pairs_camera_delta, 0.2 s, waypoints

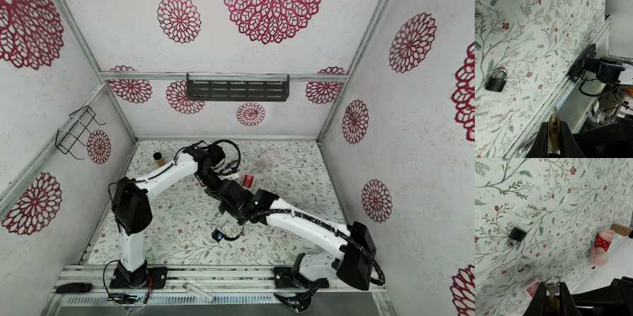R -44 197 741, -43 28 86, -74 -66 -16, 13. L -34 168 766, 57 77 29, 60 -14 -79, 11. Camera 878, 1 -65 -76

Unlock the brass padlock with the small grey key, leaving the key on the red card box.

R: position x=+3 y=-2 z=+2 rotation rx=+0.1 ry=+0.3 rz=+0.0 grip=-13 | L: position x=+0 y=+1 z=-2 rotation rx=-0.2 ry=+0.1 rz=+0.2 grip=-11
